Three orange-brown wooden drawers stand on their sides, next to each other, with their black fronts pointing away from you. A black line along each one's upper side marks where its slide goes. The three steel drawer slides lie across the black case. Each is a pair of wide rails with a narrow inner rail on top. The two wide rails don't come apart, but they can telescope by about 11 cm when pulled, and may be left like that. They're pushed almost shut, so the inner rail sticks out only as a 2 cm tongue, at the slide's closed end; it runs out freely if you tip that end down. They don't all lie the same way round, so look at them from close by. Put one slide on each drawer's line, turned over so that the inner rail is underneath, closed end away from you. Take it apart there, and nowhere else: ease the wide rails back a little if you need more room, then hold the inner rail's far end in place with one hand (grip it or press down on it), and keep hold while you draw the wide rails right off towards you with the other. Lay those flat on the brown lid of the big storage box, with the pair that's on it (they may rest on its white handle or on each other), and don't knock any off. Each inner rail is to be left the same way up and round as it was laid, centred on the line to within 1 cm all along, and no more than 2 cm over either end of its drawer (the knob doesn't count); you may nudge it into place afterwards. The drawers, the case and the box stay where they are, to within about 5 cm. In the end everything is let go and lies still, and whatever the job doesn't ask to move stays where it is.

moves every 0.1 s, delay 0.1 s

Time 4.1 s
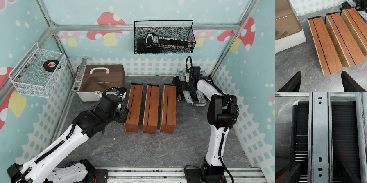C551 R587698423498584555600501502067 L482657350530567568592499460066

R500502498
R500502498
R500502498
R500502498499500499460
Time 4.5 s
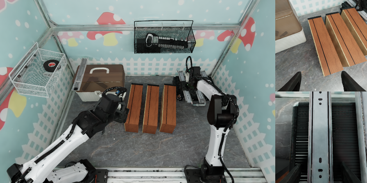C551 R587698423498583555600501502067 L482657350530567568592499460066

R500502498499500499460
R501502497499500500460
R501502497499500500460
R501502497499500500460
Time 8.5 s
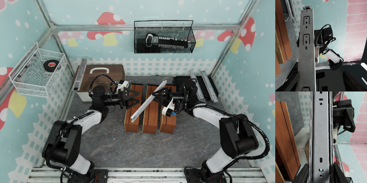C551 R522656369401508508492400503041 L504648360600494508494401491071

R501473496509497504490 L499512502495498500500
R501476497508498503490 L500512502496498500500
R501479498507499503490 L500509502497499501500
R501481499506500502490 L500504502
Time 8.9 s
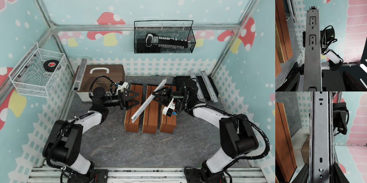C551 R521652368400505505495400498041 L504650360599494509494400494071

R501486500504500501490
R501492501
R501500502
R501505502
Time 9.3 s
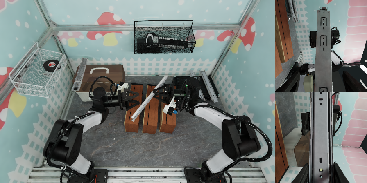C551 R521647367400503504497400493041 L504651360599494509495400495071

R500506501
R500506501
R500505501 L500498500
R500504502 L500498500
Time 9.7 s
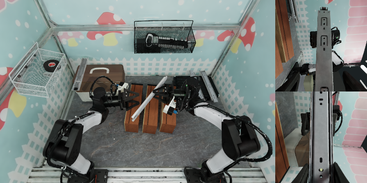C551 R521648367400503504496400494041 L504651360599495509495400495071

R500503501 L500497500
R500503501 L500497500
R500502501 L500497500
R500502501 L500498500
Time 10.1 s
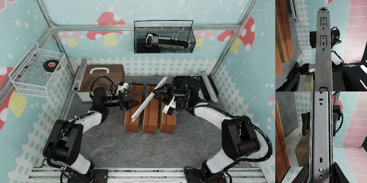C551 R521648367400504505496400494041 L504651360599495509495400495071

R500502501
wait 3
L509499500
L518498500
L531498502
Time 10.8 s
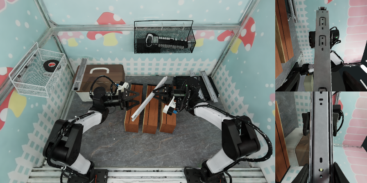C551 R521648367400504505496400494041 L505650360599494508495400494071

L540500505499500499500
L534502508
L525504509498497500500
L512503507499496500500
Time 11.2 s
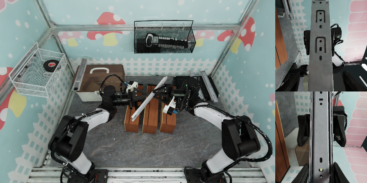C551 R521648367400504505496400494041 L518649360600494504494400494071

L505501506499496500500
L502502505499497500500
L502502503
L501502503
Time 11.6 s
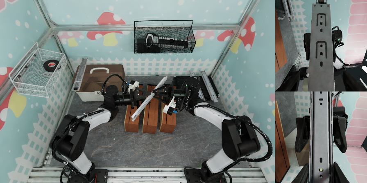C551 R521648367400504505496400494041 L518649361600493507494400494071

L501502502
L501503502
L501503501
hold
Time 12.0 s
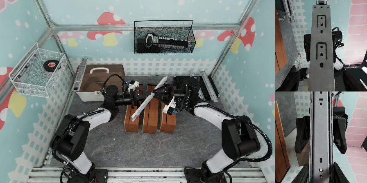C551 R521648368400504505496400494041 L519650362599494508494400495071

hold
hold
hold
L500500500500500500460
L500500500500500500460
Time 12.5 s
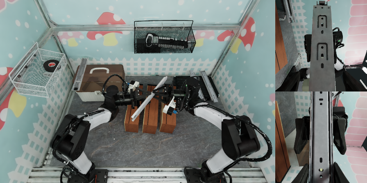C551 R521648368400504505496400494041 L519650362599494508494400495062

L500500500500500500460
L500500500500500500460
L500500500500500500461
L500500500500500500460
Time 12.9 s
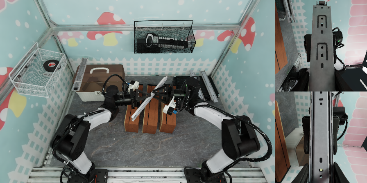C551 R521649368400504505496400494041 L519650362599494508494400494040

R500500499500500500530
R500500499500500500530
R500500499500500500527
R501502500 L499495498
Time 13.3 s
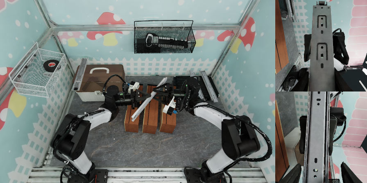C551 R521648368400503505496400493068 L519652362600495508495400498040

R500503500 L499491498504500499490
R500502499 L499491498504500499490
R500502499 L499491498504500499490
R510502499498503500500 L499491498504500499490
